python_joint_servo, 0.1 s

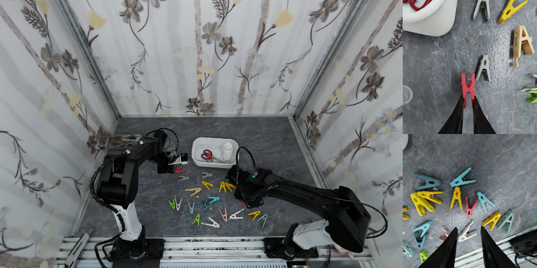R joints 49 82 53 -58 10 77, 177 -142 75, 16 -8 -98, -48 -88 0, 39. L joints -9 107 71 -49 20 73, 335 196 45, 1 -33 -94, -99 -10 2, 15. Camera -127 56 891, 64 -1 -77, -1 -100 0
right.servo_j([0.858, 1.436, 0.924, -1.008, 0.169, 1.350])
right.gripper.move(0.039)
left.servo_j([-0.157, 1.862, 1.235, -0.861, 0.348, 1.267])
left.gripper.move(0.015)

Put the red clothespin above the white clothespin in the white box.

right.servo_j([0.860, 1.446, 0.894, -0.972, 0.173, 1.352])
right.gripper.move(0.040)
left.servo_j([-0.157, 1.816, 1.270, -0.914, 0.354, 1.268])
left.gripper.move(0.000)
